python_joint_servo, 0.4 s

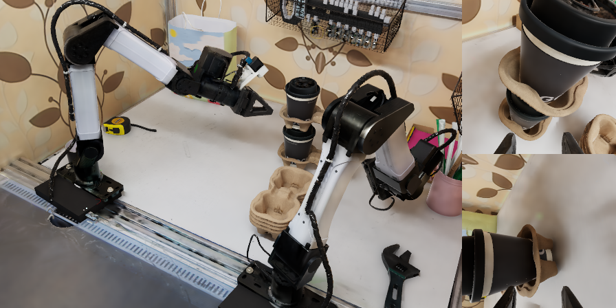R joints -17 112 52 12 -56 29, 427 -287 75, 60 69 -41, -1 -50 -87, 35. L joints -36 94 53 17 13 -9, 368 -4 183, 59 -70 -41, -66 -70 25, 35. Camera -533 -560 763, 66 49 -57, 60 -80 0
right.servo_j([-0.293, 1.947, 0.913, 0.214, -0.979, 0.512])
right.gripper.move(0.035)
left.servo_j([-0.628, 1.646, 0.920, 0.290, 0.230, -0.165])
left.gripper.move(0.035)

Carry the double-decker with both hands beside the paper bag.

right.gripper.move(0.034)
left.servo_j([-0.602, 1.578, 0.704, 0.493, 0.207, -0.544])
left.gripper.move(0.034)
